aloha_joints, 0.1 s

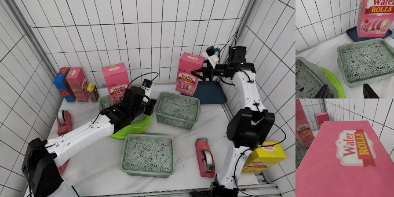R joints -15 117 122 -47 -66 -41, 507 -279 332, 52 81 -28, 84 -54 0, 61. L joints -46 96 81 -12 -13 -5, 382 -42 265, 75 -48 -45, -55 -84 -1, 47. Camera -94 -15 818, 66 -2 -75, -6 -100 -2
[-0.812, 1.683, 1.420, -0.215, -0.219, -0.093, 0.51, -0.263, 2.047, 2.128, -0.828, -1.149, -0.708, 0.66]

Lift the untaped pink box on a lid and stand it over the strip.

[-0.768, 1.558, 1.305, -0.247, -0.223, -0.102, 0.56, -0.237, 2.061, 2.120, -0.998, -1.222, -0.890, 0.55]
